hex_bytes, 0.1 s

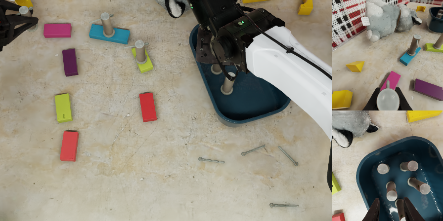R 107 747 423, 4 88 46, 100 0 -9, 32. L -292 764 506, 76 44 47, 50 4 -86, 20. Camera 853, 0 93 36, 100 0 0

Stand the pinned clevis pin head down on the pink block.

800800800800800800A1E800800800800800800FFF
